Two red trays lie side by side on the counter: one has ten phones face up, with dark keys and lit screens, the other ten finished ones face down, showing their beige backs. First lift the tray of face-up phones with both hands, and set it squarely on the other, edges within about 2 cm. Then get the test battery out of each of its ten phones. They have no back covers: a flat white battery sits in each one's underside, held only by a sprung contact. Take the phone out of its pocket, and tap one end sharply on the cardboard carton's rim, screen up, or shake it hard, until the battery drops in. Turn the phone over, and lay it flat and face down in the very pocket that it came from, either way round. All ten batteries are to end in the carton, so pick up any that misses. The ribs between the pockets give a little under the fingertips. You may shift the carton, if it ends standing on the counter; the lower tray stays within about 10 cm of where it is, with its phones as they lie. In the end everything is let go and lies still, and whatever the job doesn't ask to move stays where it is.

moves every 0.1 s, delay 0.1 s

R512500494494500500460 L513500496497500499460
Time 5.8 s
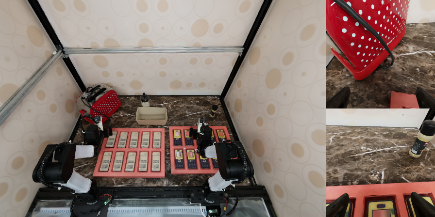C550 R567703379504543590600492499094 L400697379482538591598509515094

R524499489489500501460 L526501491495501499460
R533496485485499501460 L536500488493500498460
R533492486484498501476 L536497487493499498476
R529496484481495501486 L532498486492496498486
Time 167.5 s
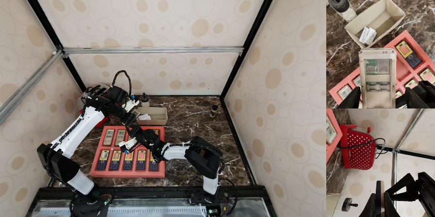C550 R452663355420504560482403484014 L458658370531587539579499438064

L497503504500498502474
L498503503500498501474
L499501502500499501486
L500501500499500500490
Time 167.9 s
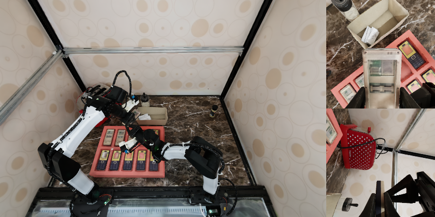C550 R452663355420504560482403484014 L457659371529587540580501439048

L500501500499500500490
L500500500500500500491
R500499500501500500515
R500499500501500500515
R500499500501500500513
hold
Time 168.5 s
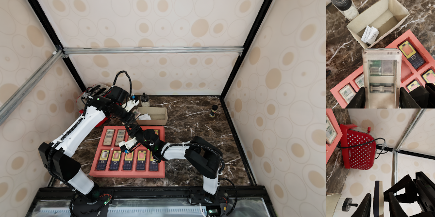C550 R452663355420504560483403484027 L457660371529587539580501440048

L500497499
L500497499
R510501491500500500528 L499497499
R521502483500500500528 L500497499
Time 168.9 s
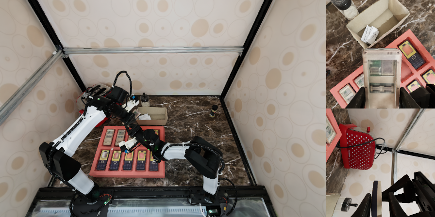C550 R452663355420504560482403483034 L457660371529587539580501440048

R532500479500500501515 L499498497
R537494479 L499499497
R537494491497502507500 L499498498
R536501502492503511500 L499498498
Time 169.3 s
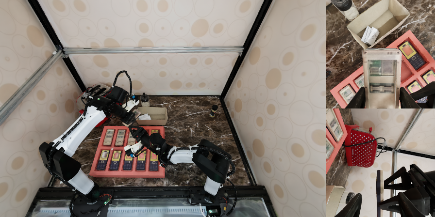C550 R461663349420504560483403483055 L457660371529587539580501440048

R537507511487504514500 L499498498
R539510514485504515500 L500498499
R540507513485503516500 L504510497499493500490
R539503511485502518500 L509523496497486500490
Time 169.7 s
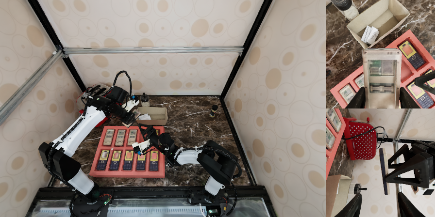C550 R473664354424501565493400494055 L457660371529587539580501440048

R538502510485501518500 L513533496495479500490
R538504510485501518500 L515535500496475500490
R537506510485501518500 L514534505497472499490
R537507509485501518500 L514537507497471499490
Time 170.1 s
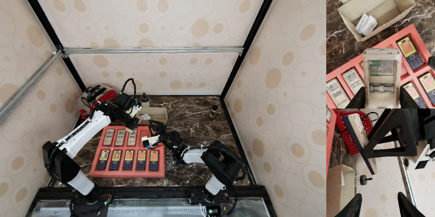C550 R486664361428498569509401506055 L461669366522590537588498452048

R530510514484501519500 L514542507496470500490
R524512518483501520500 L514545506496470501490
R514516524482501520500 L512540505496470501490
R507525530480501520500 L510535505496469501490
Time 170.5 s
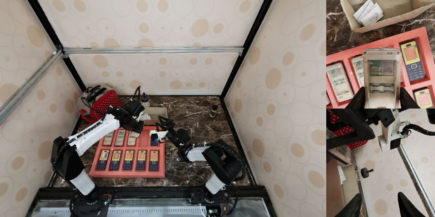C550 R497665368432494573527405517055 L465680365512592536597497475048

R502524533480501520500 L509534505498475501490
R502520534482502521500 L509537503499481501490
R504519534482503521500 L512540502500487501490
R504520534482503521500 L513543501500491501490
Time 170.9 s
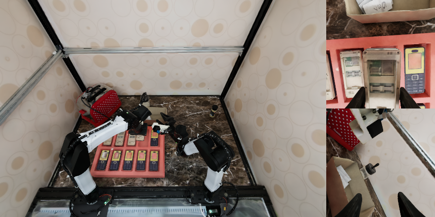C550 R499671380435495576544416531055 L468689364505594535600497495048

R503517523486502515500 L510533503501494501490
R503518521486502514500 L505522505501496501490
R503518519486502513500 L501512506502496501490
R504520522486502513500 L500509506501497502490
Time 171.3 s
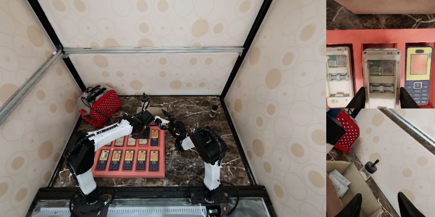C550 R500674389438493578557428539055 L470696363504594534600496499048

R504521515488502509500 L498510504501497503490
R503522512488502507500 L498510503500498503490
R502521510489501506500 L498509503500498503490
R502521512489502506500 L499507501
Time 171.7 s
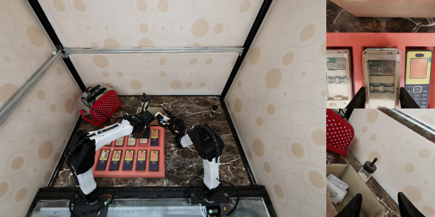C550 R501676394440492580565436542055 L470697364503593535600496501048

R503523512489502505500 L499504500
R504524510489502504500
R504524510489502504500
R504524510489502503500
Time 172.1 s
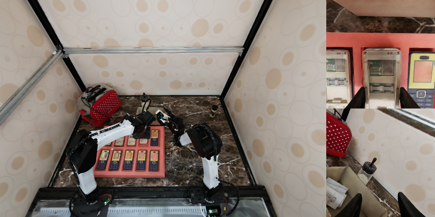C550 R501677397441492581568442544055 L470698364501594535600498502048

R503523509490502503500
R503522506479500522500
R503521504467499541500
R503520502458498556500
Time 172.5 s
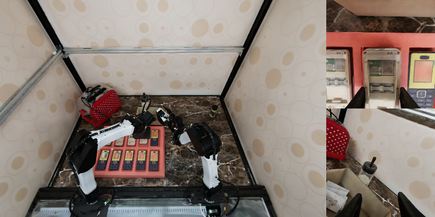C550 R501678400442492581574455549055 L470699364501594535600498502048

R503519502453498564500
R503519502451497569500
R503518502450497571500
R503518502449497572500
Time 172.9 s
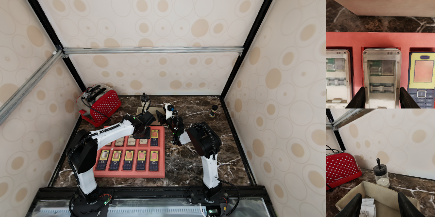C550 R502681400444491582579524556055 L470699364501594535600498502048

R502518501449497572500
R502518501449497572500
R502518501449497572500
R502518501462498552500
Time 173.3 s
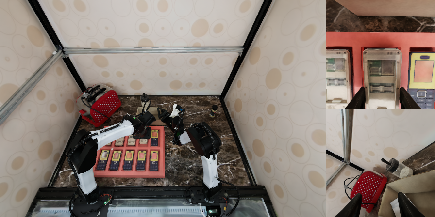C550 R502684400448491585536588532055 L470699364501594535600498502048

R502518501474500531500
R502518501484500515500
R502518501490501506500
R502517501492501502500
